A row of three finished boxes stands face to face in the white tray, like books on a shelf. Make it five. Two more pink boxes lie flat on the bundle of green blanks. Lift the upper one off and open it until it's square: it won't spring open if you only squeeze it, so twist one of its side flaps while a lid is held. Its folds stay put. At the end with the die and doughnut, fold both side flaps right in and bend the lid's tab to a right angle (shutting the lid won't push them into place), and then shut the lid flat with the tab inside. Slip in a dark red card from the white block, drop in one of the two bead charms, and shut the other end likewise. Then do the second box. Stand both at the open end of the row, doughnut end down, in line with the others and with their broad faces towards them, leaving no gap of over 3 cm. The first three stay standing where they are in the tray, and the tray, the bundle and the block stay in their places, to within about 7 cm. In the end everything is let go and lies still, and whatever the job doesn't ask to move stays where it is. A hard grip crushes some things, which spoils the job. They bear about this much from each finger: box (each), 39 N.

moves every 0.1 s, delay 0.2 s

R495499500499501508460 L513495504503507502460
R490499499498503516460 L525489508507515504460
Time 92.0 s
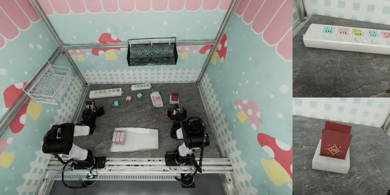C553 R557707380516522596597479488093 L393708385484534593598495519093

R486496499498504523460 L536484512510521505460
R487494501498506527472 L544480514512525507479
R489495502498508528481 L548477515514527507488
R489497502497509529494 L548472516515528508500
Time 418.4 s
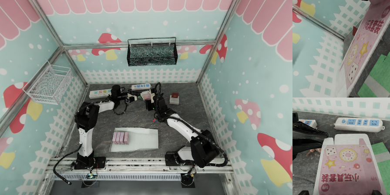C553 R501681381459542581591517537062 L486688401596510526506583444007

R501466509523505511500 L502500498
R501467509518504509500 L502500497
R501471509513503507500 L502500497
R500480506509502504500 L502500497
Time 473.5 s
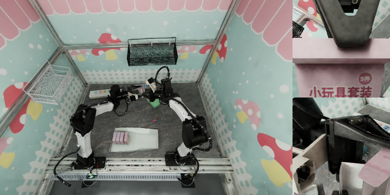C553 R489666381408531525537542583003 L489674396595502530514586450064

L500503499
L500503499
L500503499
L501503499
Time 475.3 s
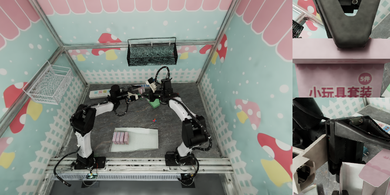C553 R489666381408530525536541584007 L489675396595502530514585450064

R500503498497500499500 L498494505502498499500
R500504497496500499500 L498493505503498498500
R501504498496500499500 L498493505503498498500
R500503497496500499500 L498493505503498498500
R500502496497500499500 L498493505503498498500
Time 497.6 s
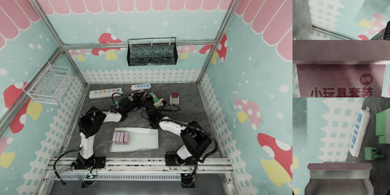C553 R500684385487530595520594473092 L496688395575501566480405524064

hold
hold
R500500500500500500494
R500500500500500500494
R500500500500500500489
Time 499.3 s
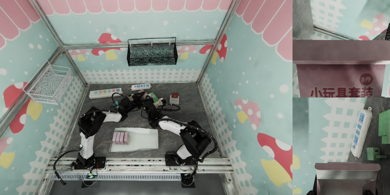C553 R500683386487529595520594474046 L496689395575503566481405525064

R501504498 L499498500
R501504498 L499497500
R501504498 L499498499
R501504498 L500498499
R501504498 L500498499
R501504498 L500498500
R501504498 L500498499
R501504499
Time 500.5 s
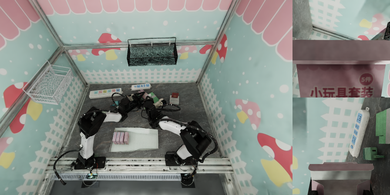C553 R500685385487531594521594472044 L496688395575501566480405524064

R498494502 L500506500497500502500
R498493502503500502500 L500507500497500502500
R498493502502500502500 L500507500497500502500
R498493502 L500506500497500502500
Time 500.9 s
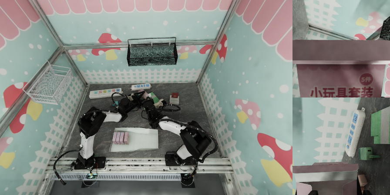C553 R501686384488532594522593471044 L496686395575499566479405522064

R498494502 L500506500497500502500
R498494502 L500504500
R498495502
R499496502
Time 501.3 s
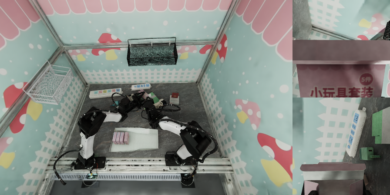C553 R500685385488532594521593471044 L496688395575501566480405525064

R499497501 L500497500
R499497501 L500496500
R499497501 L500496500
R499498501 L500496500
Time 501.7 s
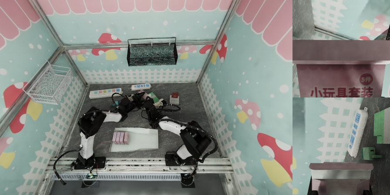C553 R500685385487531594521594472044 L496689395575503566481405526064

R499497501 L500496500
R499498501 L500496500
L500496500
L500496500
L500496500
L500496500
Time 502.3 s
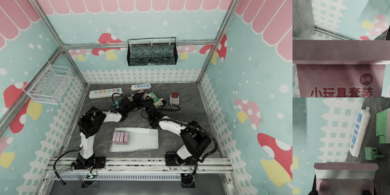C553 R500684385487530594520594473044 L496689395575503566481405526064

R501504499 L500496500
R501507498 L500496500
R501507498 L504496496501502499500
R502507498 L508497493
R502508498 L511498490501503499500
R502508498 L514499488501504499500
R502508498 L515499487501505499500
R502508498 L516499486501505499500
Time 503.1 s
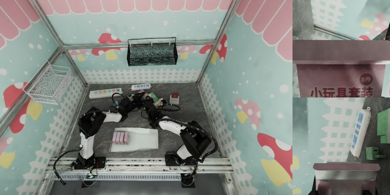C553 R500683385487530595519594473044 L497688394575503566481405526064

R502508498 L517499485501505500500
R502508498 L518499484501506500500
R501508498 L517498484501506500500
R500506499 L516497485502506499500
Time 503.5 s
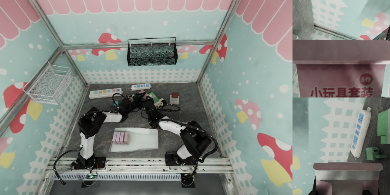C553 R500684385487529595519595474044 L497689394575503566481406526064

R499505499 L515496485502506499500
R499504499 L515495485503507499500
R503501493 L511495489503506499500
R506499488499499500500 L508495492503505499500
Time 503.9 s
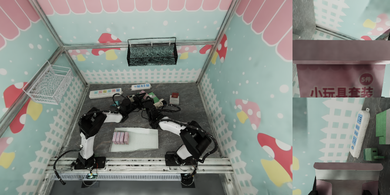C553 R501684385488529595519594473044 L498690393575504566481406527064

R509497484 L505495495503504499500
R509494484499499501500 L501494498503503499500
R508490486 L497495503503501499500
R505487491501500503500 L495497504
R503489494 L493497507502498499500
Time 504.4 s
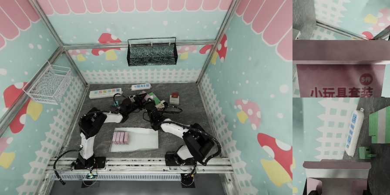C553 R503686381486532594520594471044 L499689392577503563482406527064

R502491497 L491498508
R502492497 L489499510501497500500
R502491497 L488500511501497500500
R502490498 L487500512501497500500
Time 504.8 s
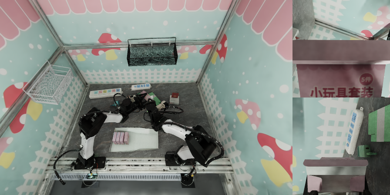C553 R503685380486532594520594471044 L499688392578502563481405527064

R502491498 L489500510501497500500
R502493499 L491500508
R502496500 L493500506
R502498501 L493500506
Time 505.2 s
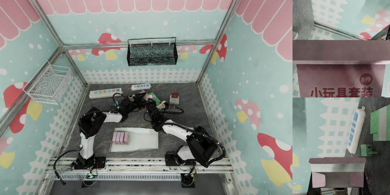C553 R503684379485531594518594472044 L498688393577502564481405526064

R502499501 L493500506
R502499501 L493500506
R501499501 L494500505
L496500504
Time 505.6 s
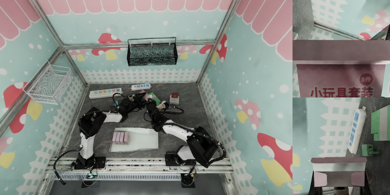C553 R503683379485531594518594472044 L497688393576502564481405526064

L499501501
hold
hold
hold
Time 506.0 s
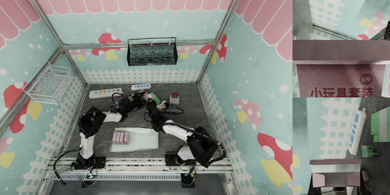C553 R504683379486531594518594472044 L496688395576501565480405525064

L500502500
L500502500
L500502500
L500502500
L500502500
L500502500
hold
L500502500
L500502500
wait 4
R506498504500492502492
R512497508498485503492
R517496510497478505495
R515497507497473505500
R507501502496468505500
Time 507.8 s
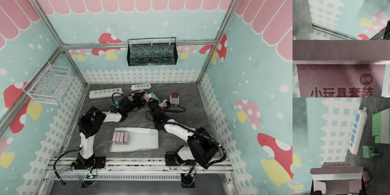C553 R509681383480530593516595472037 L496688395576501565480405525064

R502505500495465504500
R491507500496470503500
R481507501497476502500
R475504503498482502500
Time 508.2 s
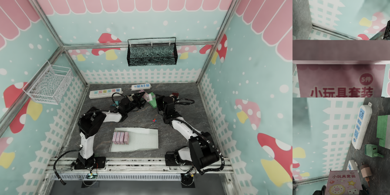C553 R517681387463531587516595472036 L496688395576501565480405525064

R482497503501488501500
R487493504502492501500
R489492505503494501500
R489493507503496501500
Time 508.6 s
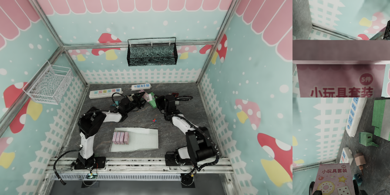C553 R513685388451535580518594470036 L496688395576501565480405525064

R489494507503496501500
R489493507504496501500
R491492508504497501500
R493491506504497501500
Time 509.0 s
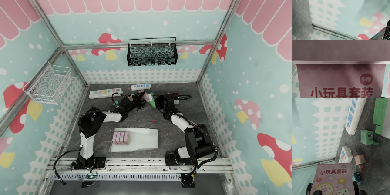C553 R511686390449536578519593469036 L496688395576501565480405525064

R495490504504498501500
R496489502504498501500
R496490502503498501500
R496490502503497501500
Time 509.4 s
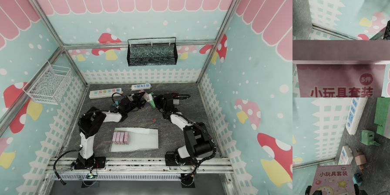C553 R510687391449535578519594470036 L496688395576501565480405525064

R496490502503497501500
R497492501503498501500
R498495500
hold
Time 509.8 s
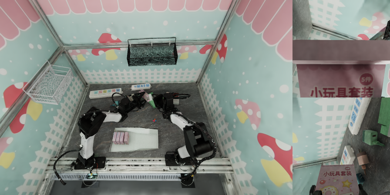C553 R509685392448534578518594472036 L496688395576501565480405525064

hold
hold
R496501496
R492501493
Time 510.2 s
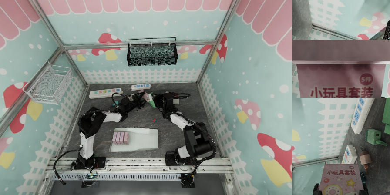C553 R508684392447532578518595473036 L496688394576501565480405525064

R490500488
R489500483
R486499479
R484500477
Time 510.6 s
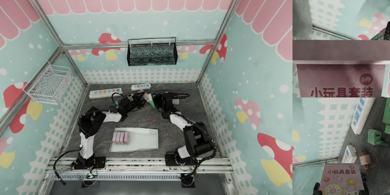C553 R507684391448532579519595474036 L496688395575501566480405525064

R482503480498500501500 L503500498
R485506484498502500500 L504500497
R489510493498505499500 L504500497
R493512501498507499500 L504500497
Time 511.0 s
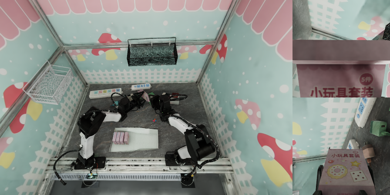C553 R502682387447531579520595476036 L495688396574501567480405525064

R496513510498507500500 L503500498
R496515516498506500500 L502500499
R499511514498505500500 L502498499
R501504510499505500500 L503493498
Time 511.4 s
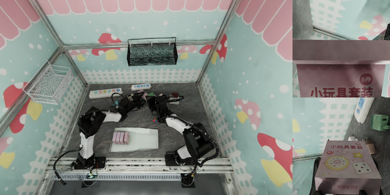C553 R497684386447532579520595476036 L495689396574503567481405526064

R503500506500505500500 L505489495503503498500
R504500506500505500500 L506489494503503498500
R509497497500504500500 L506489495503503498500
R513494490500504501500 L505489495503503498500
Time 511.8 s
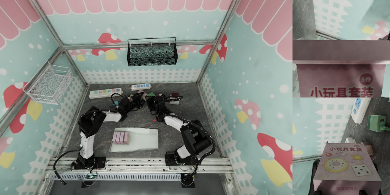C553 R496686388448533579520594474036 L494691397573505568481405527064

R517492485500504501500 L506489495503503498500
R515495486499504500500 L504492496502502499500
R514500487498504500500 L499496500
R514506488497504499500 L494498505
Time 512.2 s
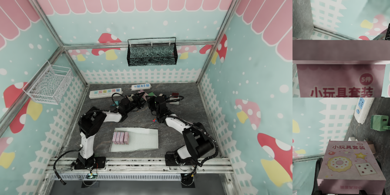C553 R498682385448530580519595477036 L497689394576502564481405525064

R515509487496504499500 L493498507500497500500
R515510487495504498500 L492498508500496500500
R514511488495504498500 L492498508500496500500
R515513488495504498500 L493498507500496500500
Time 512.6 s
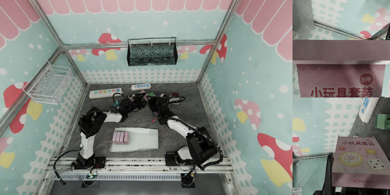C553 R499679383447528580518596478036 L498689393578501563481405526064

R515514488495504498500 L494498506500497500500
R514514490495504498500 L495498505
R513514493495504498500 L496499504
R511515495495504498500 L497500504
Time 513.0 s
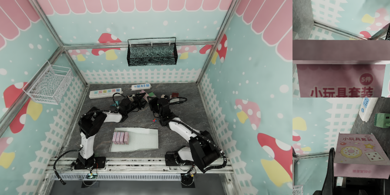C553 R500678380447528580518596478036 L497688393577501564481405525064

R511516496495504498500 L498501502
R511516496495503498500
R510515496495503498500
R509512497496503498500
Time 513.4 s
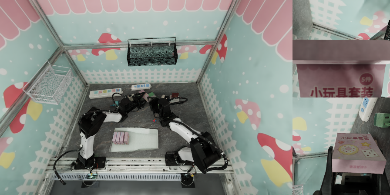C553 R501678380448528580518596478036 L496688394576501565480405525064

R505507498497502499500
R503503499
hold
hold
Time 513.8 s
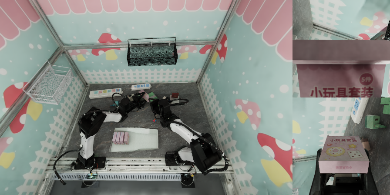C553 R503682379450532580520595474036 L496688394576501565480405525064

hold
hold
R512493494500501500492
R524486489499501500492
R533480483498501500495
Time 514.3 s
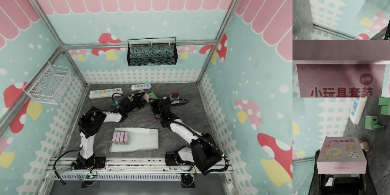C553 R504682378451533580519594473035 L496688394576501565480405525064

R520487486
R516500499490501498500
R516509514484504496500
R521509527480509496500 L500499500517500516500
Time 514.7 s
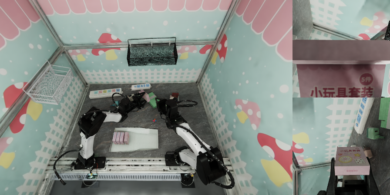C553 R515676375456533583516594471028 L496688394576501565480405525064

R521506532480511498500 L500499500535500531500
R520512531479512498500 L500499500550500544500
R524518530478514498500 L500499500557500551500
R527520528478515497500 L501498500561500554500
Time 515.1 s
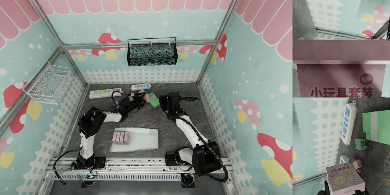C553 R522677384465548581515588455028 L496689394576502565496400508064

R529520527478516497500 L501498500563500556500
R531520524478517497500 L501498500564500556500
R532522522478517497500 L501498500565500557500
R535525518478517497500 L501498500565500557500
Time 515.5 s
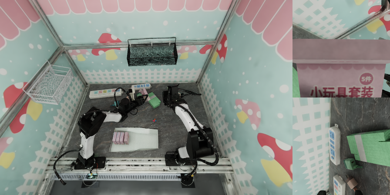C553 R530682394479564574508576436028 L496689394576503565542422454064

R536527515477517497500 L501498500565500557500
R537528511477517497500 L505496504556501541500
R537528509477517496500 L509494508546502525500
R537529505477517496500 L512493511537504512500
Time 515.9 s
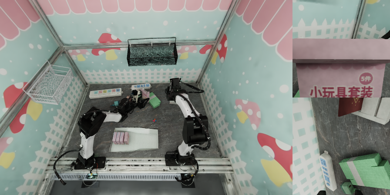C553 R543689402494580560495560420028 L497689394576502565565500424064

R534528501478516496500 L513503511529505506500
R527525497481513497500 L511511506520506504500
R516518493486508498500 L512508505520507503500
R507511492490504499500 L514504505522508501500
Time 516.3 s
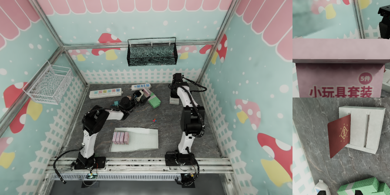C553 R553695406504588547484547413028 L499684399577489562563528427064

R502507494494502499500 L512505503517507501500
R501505497495501499500 L511510502516507501500
R501506498496501499500 L510512501515507502500
R501506498496501499500 L511512503515507501500
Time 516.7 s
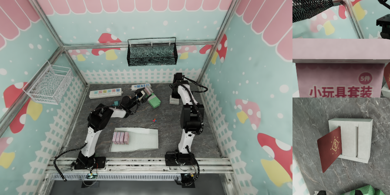C553 R556697405507591541481542411028 L502681402580477555559543432064

R501505499497500499500 L508517501509505502500
R500504499 L507518500508505502500
L508518500508505502500
L509518503509505502500
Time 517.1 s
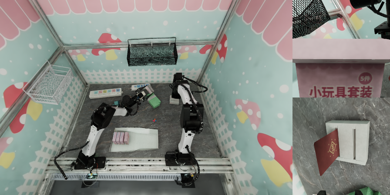C553 R556698404508592539480539410028 L504679404583469547556553437064

L509521504508505502500
L507524502505504502500
L505525500501503502500
L504526499498502503500
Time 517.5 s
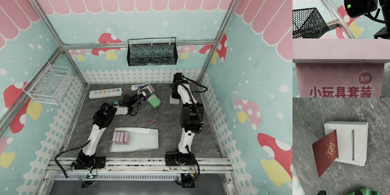C553 R556698404508592538480539410028 L506677405584463540554561442064

L503525499497502503500
L503526500497502502500
L503526500496502502500
L503523501496501502500
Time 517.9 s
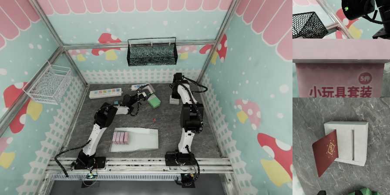C553 R556698404508592538480539410028 L506677404584462537554563443064

L502516501497501502500
L501506500
L501502500
hold
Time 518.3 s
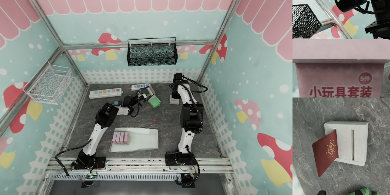C553 R556698404508592538481539410028 L507683405585464537552563442064

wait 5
R504502514494499500500
R507504526488498501500
R507505526487497501500
R508515510485497501500
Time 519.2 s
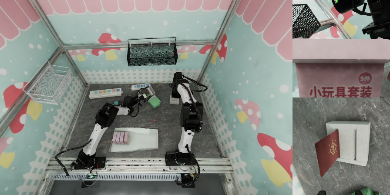C553 R556698408508592537481538409028 L507683405586464537551562441064

R505518495485498502500
R502516494487498502500
R501517493491499503500
R500516491493499503500
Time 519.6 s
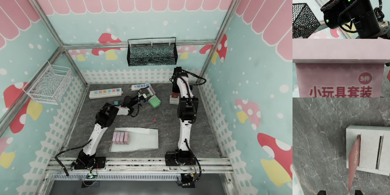C553 R559701418509595528484530406028 L507683405586465537551562441064

R500514491495500503500
R500514492495500502500
R500515493495500502500
R500516495496500502500
